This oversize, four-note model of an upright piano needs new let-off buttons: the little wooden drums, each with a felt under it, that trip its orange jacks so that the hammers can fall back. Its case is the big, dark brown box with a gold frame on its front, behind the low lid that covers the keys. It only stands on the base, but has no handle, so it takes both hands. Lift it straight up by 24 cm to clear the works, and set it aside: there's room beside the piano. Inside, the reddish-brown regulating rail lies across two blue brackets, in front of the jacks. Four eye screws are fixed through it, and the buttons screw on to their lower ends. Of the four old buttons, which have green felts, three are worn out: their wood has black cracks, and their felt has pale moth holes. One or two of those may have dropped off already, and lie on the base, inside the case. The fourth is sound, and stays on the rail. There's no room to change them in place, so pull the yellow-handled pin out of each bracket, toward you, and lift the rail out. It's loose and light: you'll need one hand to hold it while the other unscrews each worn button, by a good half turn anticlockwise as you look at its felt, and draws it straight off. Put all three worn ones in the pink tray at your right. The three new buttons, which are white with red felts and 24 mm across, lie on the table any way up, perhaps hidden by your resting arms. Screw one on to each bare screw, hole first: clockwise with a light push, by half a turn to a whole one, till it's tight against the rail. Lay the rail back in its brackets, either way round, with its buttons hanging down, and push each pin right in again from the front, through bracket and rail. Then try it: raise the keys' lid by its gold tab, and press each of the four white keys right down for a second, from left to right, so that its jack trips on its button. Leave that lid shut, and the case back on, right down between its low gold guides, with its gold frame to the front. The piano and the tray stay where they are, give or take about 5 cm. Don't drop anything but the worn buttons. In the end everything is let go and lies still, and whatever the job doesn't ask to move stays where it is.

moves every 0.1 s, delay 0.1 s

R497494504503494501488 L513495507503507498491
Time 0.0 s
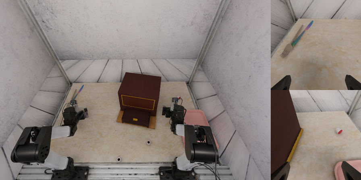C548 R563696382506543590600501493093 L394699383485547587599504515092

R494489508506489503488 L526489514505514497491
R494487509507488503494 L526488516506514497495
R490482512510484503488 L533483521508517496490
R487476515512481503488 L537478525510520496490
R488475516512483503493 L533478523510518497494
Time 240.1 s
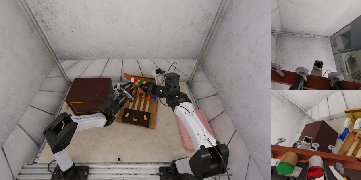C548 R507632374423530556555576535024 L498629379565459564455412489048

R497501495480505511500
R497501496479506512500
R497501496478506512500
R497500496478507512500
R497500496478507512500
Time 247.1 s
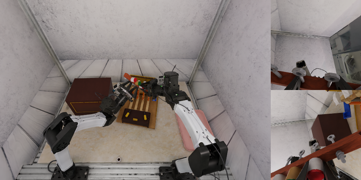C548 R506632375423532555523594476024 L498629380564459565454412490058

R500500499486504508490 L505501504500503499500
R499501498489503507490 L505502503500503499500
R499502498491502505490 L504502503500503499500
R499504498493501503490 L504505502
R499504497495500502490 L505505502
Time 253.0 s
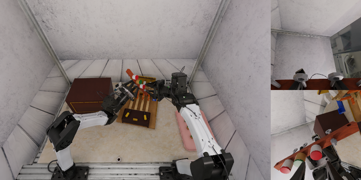C548 R514629370425533557511592461038 L500630381565460564454412492048

R502500500 L500501499483507511490
R502499500 L498497499480507512490
R502499500 L498498500478507513490
L500500502477508514490
L501504502476508514490
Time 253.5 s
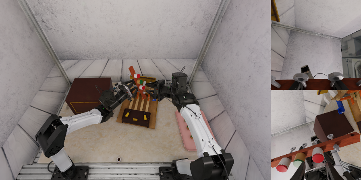C548 R514629370425533557511591461038 L500629381575483564468406513048

L500508501475508515490
L500509499475508515490
L498507497475508515490
L497506496475508515490
L497508496475508515490
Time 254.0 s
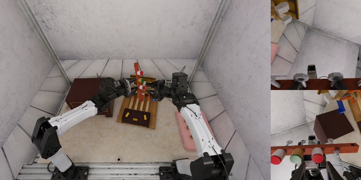C548 R514629370425533557511591461038 L501628381582512556488408538048

L498516497474507516490
L499527497472507518490
L498533497471507520490
L497531495471508520490
L494526494478506515490
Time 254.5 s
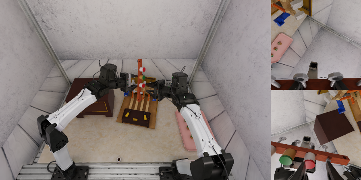C548 R514629370425533557511591461038 L502627382582537543506419559048

L493525491484504511490
L492525490488502508490
L495516494492501505490
L497509498495500503490
L498506501497500502490
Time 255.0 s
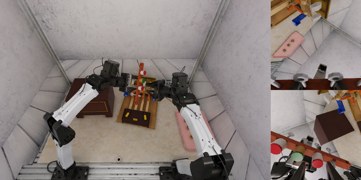C548 R514629370425533557511591461038 L501632379580549535515428568048

L498504502
L499503502
L499502502
hold
hold
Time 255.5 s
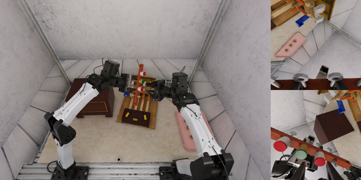C548 R514629370425533557511591461038 L500633380579551534516429569048

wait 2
R497502500507497495500
R495503499513494491500
R492504498518491488500
R491506498521489486500
R492506498517491489500
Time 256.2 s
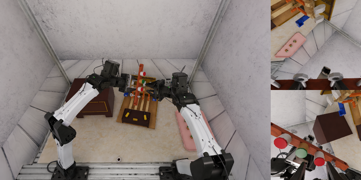C548 R514629370424533557520594472038 L500633380579551534516429569048

R490507498518490488500
R490509498519489487500
R488511497521488485500
R487512498522487484500
R490512499516490488500
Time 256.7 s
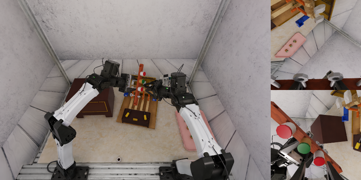C548 R511629369423532555536593496038 L500633380579551534516429569048

R493512500510494492500
R495512502505497495500
R495512502502498497500
R495512502501498498500
R496513502
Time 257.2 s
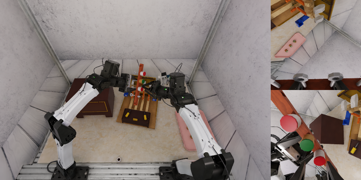C548 R510629369422532554542591506038 L500633380579551534516429569048

R497511502
R498507502
R499503502
R500502502
R500502501
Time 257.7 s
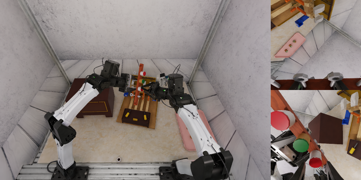C548 R509631369422533553543590507038 L500633380579551534516429569048

hold
hold
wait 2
R497501502
R494502503500499499500
R492502504
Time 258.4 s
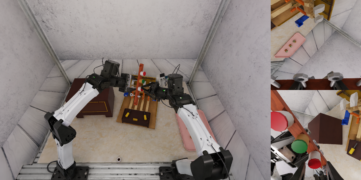C548 R508632369422533553543590507038 L500633380579551534516429569048

R492501505
R493498505503500500500
R493497505503500500500
R495496505
R497497504
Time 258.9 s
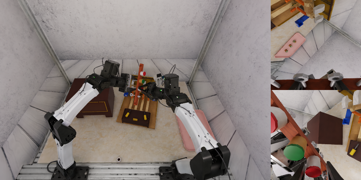C548 R505634371421534552544589508038 L500633380579551534516429569048

R499497503
R500496501
R500495501
R500495500
R500495500
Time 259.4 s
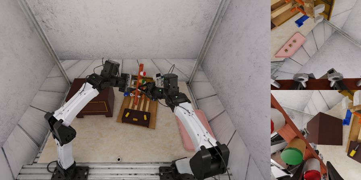C548 R505634372422534552544589508038 L500633380579551534516429569048

R500496500
R500496500
R500496500
R500496500
R500496500
R500496500
R500496500
R500497500
R500498500
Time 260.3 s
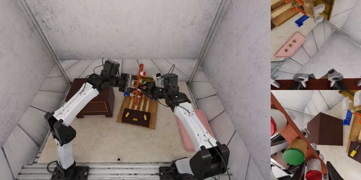C548 R505634372422534552544590508038 L500633380579551534516429569048

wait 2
R499498499
R499498499
R499498499500500500495
R500499500500500500495
R500501500500500499492
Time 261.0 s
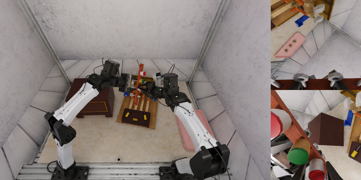C548 R505633372422533552544590509033 L500633380579551534516429569048

R500501500500500499492
R500502499499500499492
R500501499500499500492
R499500499500499500492
R499500499500499500495
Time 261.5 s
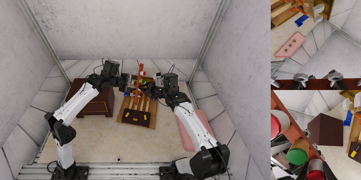C548 R505633372422534553544589508024 L500633380579550534516429568048

R499500499500499500495
R499500499487504508506
R499500499474509516500
R499500499462514523500
R499500499454518529500
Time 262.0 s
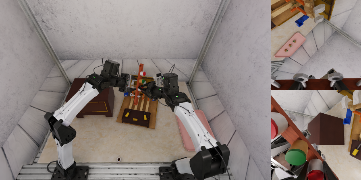C548 R505633372422534553537593495025 L500633380579551534516430569048

R499499499450519531500
R499499499449520532500
R499498499452518531500
R499498499453518530500
R499498499465513523500
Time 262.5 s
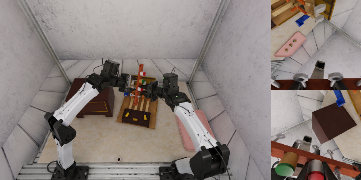C548 R505634372423535553499583444025 L500633380579551533516430569048

R499497499477508516500
R499498499487504510500
R499498499491503507500
R499498499492502506500
R499498499493502505500
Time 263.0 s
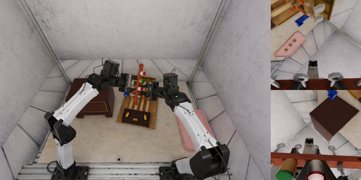C548 R505634371422535553488573433024 L500633380580551533516429569048

R499498499494501505500
R499498499496501504500
R499498499497500503500
R499498499
R499498499
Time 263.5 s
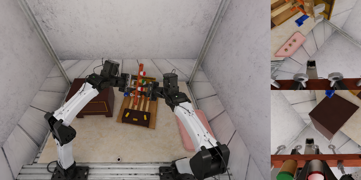C548 R505634371422535552483569429024 L500633380580550533516429569048

R499498499
R499498499
R499498500
R499498500
R499498500502499499514
